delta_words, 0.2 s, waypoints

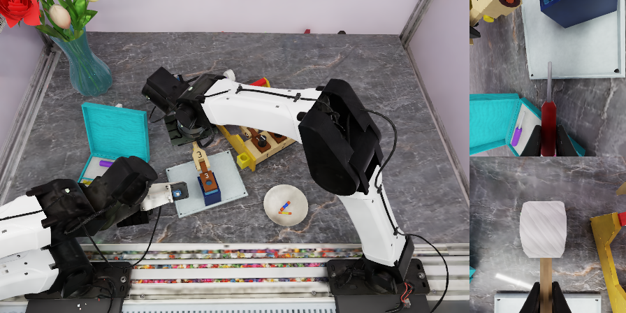R -98 636 444, -15 90 41, 94 -1 35, 9. L -184 642 291, 14 81 57, 17 55 -82, 13. Camera 709, 1 86 51, 100 -1 0

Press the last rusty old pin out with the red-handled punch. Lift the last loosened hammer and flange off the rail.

R close 9 L right 14 up 5 away 12 tipaway 3 ccw 5 tipright 4 close 13
